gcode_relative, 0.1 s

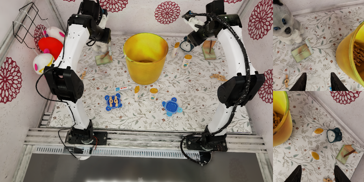R 462 -212 282, 56 21 -80, 64 -73 26, 51. L 455 234 263, 54 -16 -83, -23 -97 4, 39. Camera -190 34 873, 49 3 -87, 5 -100 -1

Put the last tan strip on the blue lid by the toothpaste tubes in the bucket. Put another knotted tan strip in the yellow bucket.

T1 G91 G1 X-0.9 Y-21.9 Z-15.4 A-2.3 B2.1 C2.0 S51.0
T2 G91 G1 X-2.6 Y17.6 Z-15.6 A0.8 B2.6 C1.0 S40.2
